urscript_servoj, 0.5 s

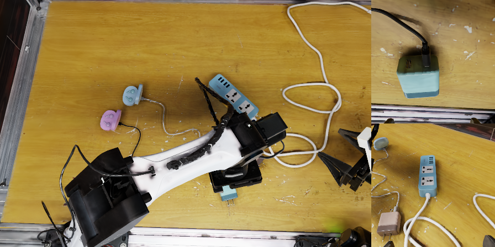R joints -30 46 23 -27 -65 -48, 227 -256 158, 67 66 -34, 70 -71 -1, 73. L joints -61 116 91 -66 18 -73, 145 -46 76, -28 -12 -95, 24 -97 5, 62. Camera 49 59 793, 33 2 -95, 3 -100 -1
servoj([-0.5264, 0.8027, 0.3958, -0.4786, -1.1335, -0.8331]) # right
rq_move(58) # right
servoj([-1.0571, 2.0262, 1.5888, -1.1526, 0.3192, -1.2729]) # left
rq_move(90) # left

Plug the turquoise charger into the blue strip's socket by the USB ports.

servoj([-0.5264, 0.8027, 0.3959, -0.4773, -1.1335, -0.8316]) # right
rq_move(60) # right
servoj([-1.0731, 2.0527, 1.5816, -1.1705, 0.3112, -1.2957]) # left
rq_move(88) # left
